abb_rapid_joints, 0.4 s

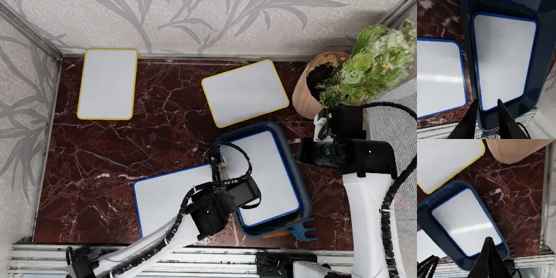R joints -2 100 96 -78 0 9, 349 -319 186, 16 -1 -99, -20 -98 -2, 0. L joints -60 117 103 -54 -3 -77, 246 -111 123, 22 -30 -93, 24 -91 34, 28. Camera 252 -37 828, 20 0 -98, 2 -100 0
T_ROB_R: MoveAbsJ [-2.2,99.5,96.2,-77.8,-0.2,8.9], vmax, fine, tool0;
T_ROB_R: g_MoveTo 0.0;
T_ROB_L: MoveAbsJ [-60.3,117.4,103.3,-54.4,-2.8,-76.6], vmax, fine, tool0;
T_ROB_L: g_MoveTo 27.8;

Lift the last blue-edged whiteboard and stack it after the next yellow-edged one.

T_ROB_R: MoveAbsJ [2.0,95.3,91.0,-76.7,0.2,4.5], vmax, fine, tool0;
T_ROB_R: g_MoveTo 15.0;
T_ROB_L: MoveAbsJ [-53.8,115.1,102.1,-62.8,-1.6,-44.2], vmax, fine, tool0;
T_ROB_L: g_MoveTo 15.3;
